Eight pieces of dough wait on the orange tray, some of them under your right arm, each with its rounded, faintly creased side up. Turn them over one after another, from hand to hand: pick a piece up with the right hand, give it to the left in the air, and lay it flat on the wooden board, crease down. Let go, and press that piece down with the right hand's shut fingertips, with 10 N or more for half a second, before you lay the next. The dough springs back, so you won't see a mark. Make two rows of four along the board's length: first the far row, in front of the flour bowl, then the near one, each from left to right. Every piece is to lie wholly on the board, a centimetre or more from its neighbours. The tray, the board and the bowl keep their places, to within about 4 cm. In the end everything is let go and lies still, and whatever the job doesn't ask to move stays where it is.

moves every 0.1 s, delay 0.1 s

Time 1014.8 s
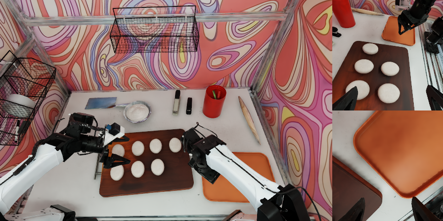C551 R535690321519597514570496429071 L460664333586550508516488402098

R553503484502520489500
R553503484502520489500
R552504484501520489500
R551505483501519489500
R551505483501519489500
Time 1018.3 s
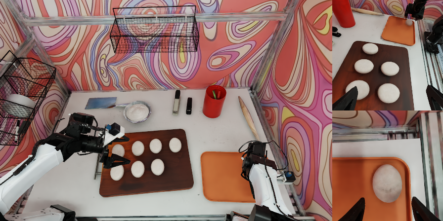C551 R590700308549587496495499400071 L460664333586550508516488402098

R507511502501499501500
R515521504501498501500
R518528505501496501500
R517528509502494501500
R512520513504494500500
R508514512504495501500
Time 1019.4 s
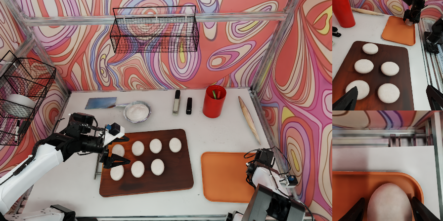C551 R598711308551586496497497400071 L460664333586550508516488402098

R497502505502499503491
R497502503502499503460
R497502503501499502460
R494492503502499503460
R491483504503498503460
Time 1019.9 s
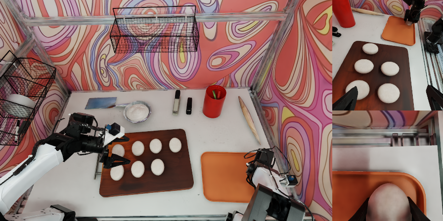C551 R598711309550586498498499400053 L460664333586550508516488402098

R483472508507496506460
R478464512511495508490
R473461517515494509490
R468465516515493511490
R463470515515492513490
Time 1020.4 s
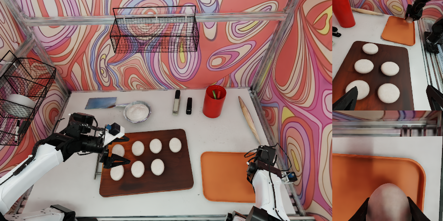C551 R589701313539591514506512401053 L460664333586550508516488402098

R461472515515492514490
R461471517516492513490
R461470518516492513490
R461471519517492513490
R461471520517492513490
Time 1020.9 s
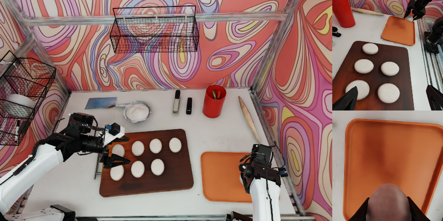C551 R575694317521593531514529405053 L460664333586550508516488402098

R460471520517491513490
R460469521518491513490
R461468522518491513490
R461467523519492513490
R461466524519492513490
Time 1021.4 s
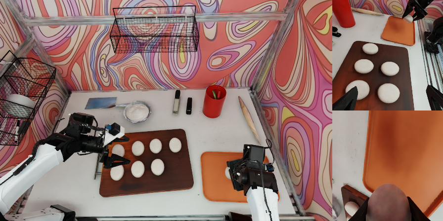C551 R559688321500588547520546414053 L460664333586550508516488402098

R461465526520492513490
R461464528521492513490 L503497502501500496500
R461463528522491513490 L506495504500500493500
R461463528522491514490 L510490506501500488500
R460464527521491514490 L514485509502501483500
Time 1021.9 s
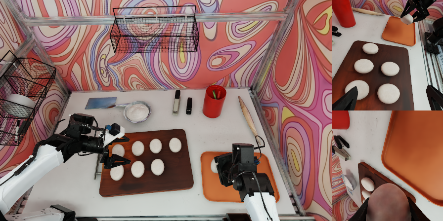C551 R543681327479578558523562425053 L460665333587549509517487402098

R459466526520491514490 L517482510502501480500
R458467526520490515490 L519479511503501479500
R459466527520490515490 L520477512503502478500
R459464527520490516490 L520476512503502478500
R457461527520490516490 L520477512503502478500
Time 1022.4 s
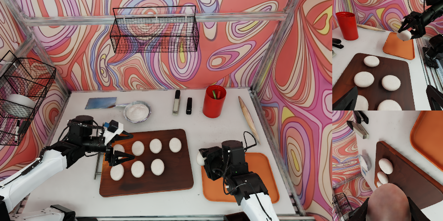C551 R528674332458563565521577439053 L464662337595531511517483403098

R456460526520489517490 L520476511504502478500
R456458525521489517490 L521473509505503478500
R457454524521489518490 L520470509506502477500
R456452523522488519490 L518466508506502477500
R455451521521488519490 L516464506507502477500
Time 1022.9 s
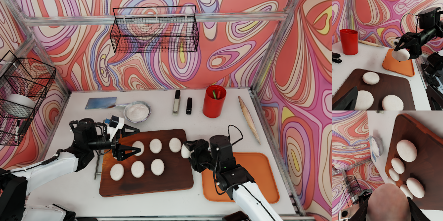C551 R512670339439548563516585450053 L471659342599509512514478403098

R455450519521488519490 L513463504507501479500
R455447518521487520490 L510465502507500481500
R458445517521488520490 L507469500506500484500
R461443515521489520490 L505475501505499487500
R468442512520491518490 L504481501504499491500
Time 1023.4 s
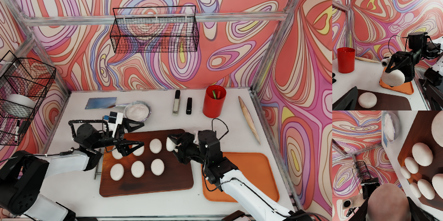C551 R496666344424532557508591460053 L475651344599488510508479402098

R473439510520492517490 L503486501503499494500
R477439509519493517490 L503489501503499495500
R479443507518493516490 L504492502502499496500
R481448505516494514490 L504494502502499497500
R485452504515495512490 L504496503
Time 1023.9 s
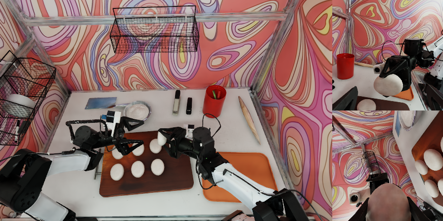C551 R488659347416517552499595467053 L475648343598483510507481402098

R487453503514495511490 L503496503
R488455503514495511490 L502496503
R488456502514495511490 L501496502
R488457501513496511490 L501498501
R490458501513496510490
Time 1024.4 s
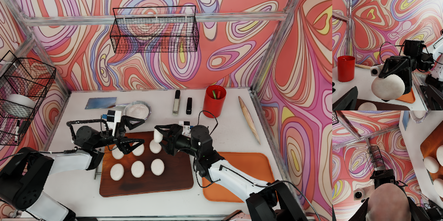C551 R484656347413510548494595471053 L475647344598481511507482402098

R492460501512497509490
R495462501512498508490
R496465501511499507490
R496467501511499506490
R497468501510500506490
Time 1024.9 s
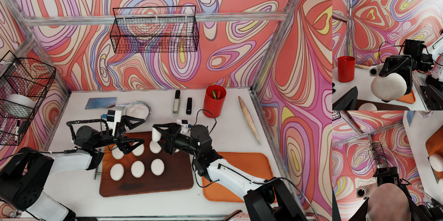C551 R483653347411505546492596473053 L476647344598481511507482402098

R497471501509500505490
R498480499507500504490
R500488499504500503490
R501494500
R501498500
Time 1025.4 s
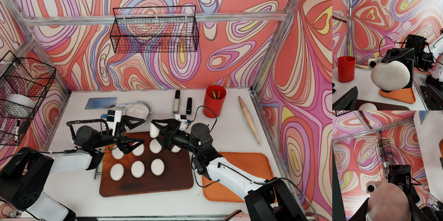C551 R482646348411497545487597480053 L476647344598481511507482402098

hold
hold
hold
L509499501
L519497502
L528495503
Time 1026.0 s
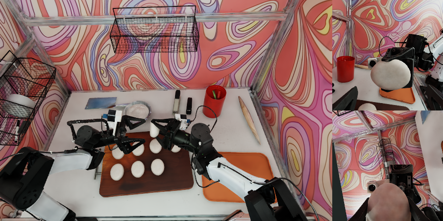C551 R482645348411496545486597481053 L477647344598481510506482402098

L530495505
L523497507500497501500
L516500508500496501500
L507502507500496501500
L503503505500497501500
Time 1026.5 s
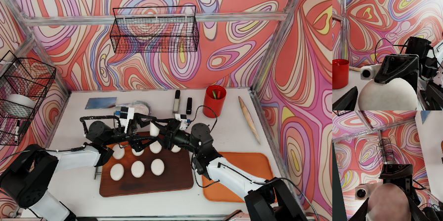C551 R482645348411496545486597481053 L488644345598482509505481402098

L500502504501498500460
L499500503501498500460
L499499502502498500460
L499499501502499500460
L498500500502499500460
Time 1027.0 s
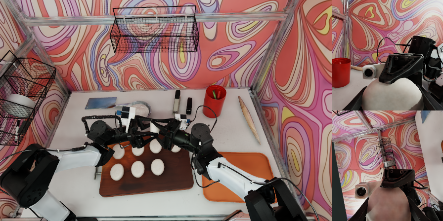C551 R482645348411496545486597481053 L488645345598482510506480402068

L498500500502499500460
R510502494500500498531 L497501500502499503490
R520502489500500496531 L497503500503498506490
R529504484501499489527 L497508499503497513490
R532511482500498481500 L496506495504496517490
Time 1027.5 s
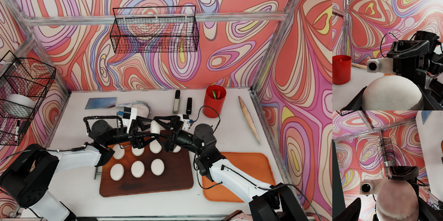C551 R485644346411497545487598482083 L488647345598486511508481402068

R533514483500497477500 L499516494503495522490
R531520482497495474500 L502525494502495525490
R529528482494494472500 L507532493502495526490
R530533480491493471500 L509536490501496526490
R531535478490493471460 L510535489501496526490
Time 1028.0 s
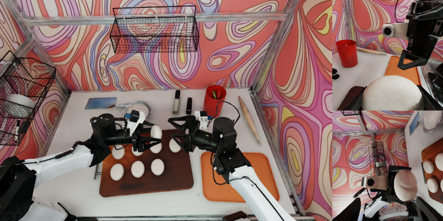C551 R502642342414518547514598489083 L490657343597517516519486403068

R532534477489492471460 L510531490502497525490
R532534475489491472460 L511527492502497524490
R532534474488490473460 L512527494502497524490
R533536474487490473466 L512532495500498525490
R533536474486490474489 L512536494499498526490
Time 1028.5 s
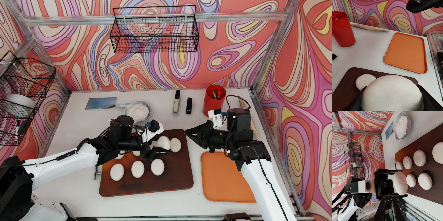C551 R515646339422544545543589488006 L496668339588544517523492403068

R534535474487490474500 L510535494498498526490
R535533475487490474500 L510533494498499525490
R535533476486490474500 L509532494498500525490
R535532478486490474500 L508533494498500524490
R535532479486489474500 L507534494497501525490
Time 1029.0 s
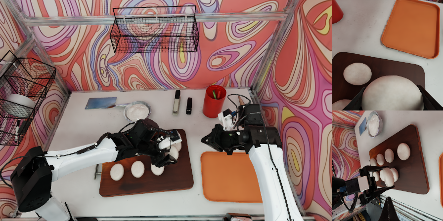C551 R529653335437569537569571486000 L502682336568572514524496403068

R536532480486489474500 L505534493497502525490
R535532482486489475500 L503535494496503525490
R535533483485489475500 L500535494496503525490
R533535485485488475500 L497534494496503522490
R531535487485489476500 L494531494497502518490
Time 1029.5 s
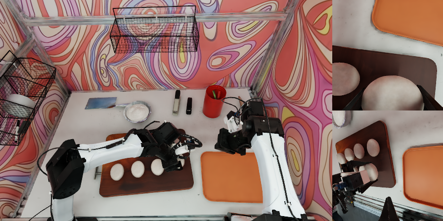C551 R542663334459588526589544490000 L507696334543590509521500402068

R523527488488491482500 L492520495498502512490
R517526488488492484500 L494509497498501506490
R512527489488492486500 L497500499
R509530489487493487500 L500497499
R508530490487494489500 L500497500
